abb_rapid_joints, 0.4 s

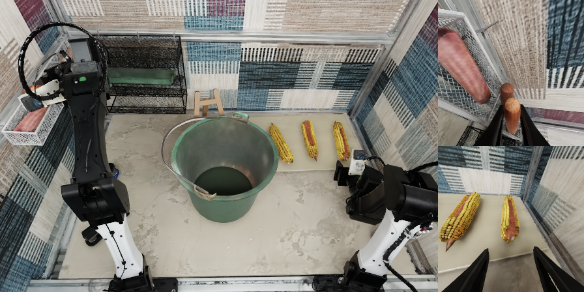R joints -17 108 25 67 -6 -10, 409 -416 59, 94 -19 -29, -16 -98 14, 72. L joints 12 110 132 -54 -62 -104, 408 541 432, 21 95 -25, 31 18 94, 24. Camera -147 94 885, 62 -2 -79, -2 -100 1
T_ROB_R: MoveAbsJ [-17.2,108.4,25.1,67.4,-5.9,-10.2], vmax, fine, tool0;
T_ROB_R: g_MoveTo 72.3;
T_ROB_L: MoveAbsJ [12.1,109.5,131.8,-53.6,-61.7,-103.8], vmax, fine, tool0;
T_ROB_L: g_MoveTo 24.5;

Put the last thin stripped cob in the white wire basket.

T_ROB_R: g_MoveTo 72.2;
T_ROB_L: MoveAbsJ [12.0,112.7,135.4,-57.9,-62.6,-104.0], vmax, fine, tool0;
T_ROB_L: g_MoveTo 0.0;
